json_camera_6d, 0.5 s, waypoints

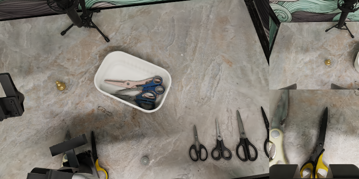R -120 272 661, 4 7 100, 93 -36 -1, 12. L -320 27 541, -11 -47 87, 99 -12 6, 74. Camera 735, 0 -33 -94
{"right": {"position": [-0.120, 0.272, 0.661], "rotation": [-0.357, -0.931, 0.080, 0.933, -0.360, -0.014], "gripper": 0.012}, "left": {"position": [-0.320, 0.027, 0.541], "rotation": [-0.083, -0.873, -0.482, 0.991, -0.125, 0.056], "gripper": 0.074}}

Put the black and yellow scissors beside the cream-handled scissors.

{"right": {"position": [-0.120, 0.275, 0.665], "rotation": [-0.309, -0.947, 0.084, 0.949, -0.313, -0.033], "gripper": 0.025}, "left": {"position": [-0.320, 0.027, 0.541], "rotation": [-0.082, -0.873, -0.481, 0.991, -0.124, 0.056], "gripper": 0.074}}
